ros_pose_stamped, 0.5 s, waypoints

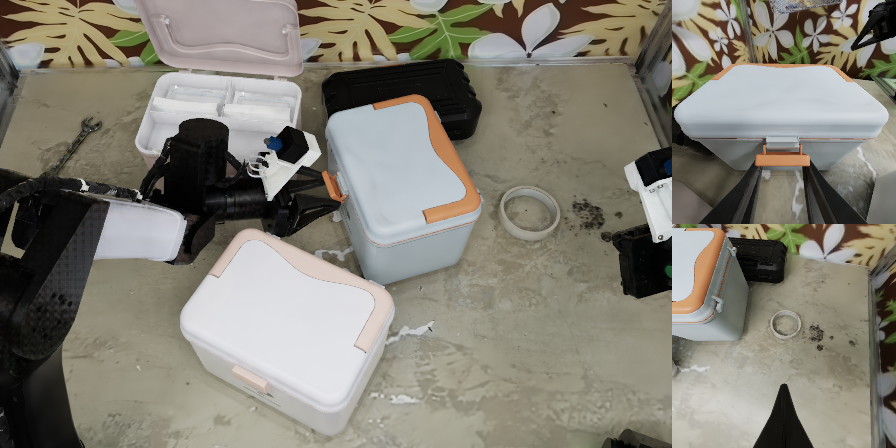R 265 -331 169, 67 19 -72, 26 -97 -1, 0. L 382 13 115, 26 -92 -30, -96 -27 0, 42. Camera -98 16 789, 54 -2 -84, -3 -100 0
right_pose: {position: {x: 0.2647, y: -0.3311, z: 0.1690}, orientation: {x: -0.920, y: -0.119, z: -0.371, w: 0.053}}
right_gripper: {position: 0.0000}
left_pose: {position: {x: 0.3823, y: 0.0133, z: 0.1155}, orientation: {x: 0.644, y: -0.487, z: 0.470, w: 0.356}}
left_gripper: {position: 0.0424}

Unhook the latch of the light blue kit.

right_pose: {position: {x: 0.2642, y: -0.3310, z: 0.1686}, orientation: {x: -0.920, y: -0.119, z: -0.370, w: 0.053}}
left_pose: {position: {x: 0.3826, y: 0.0128, z: 0.1169}, orientation: {x: 0.641, y: -0.489, z: 0.468, w: 0.362}}
left_gripper: {position: 0.0596}
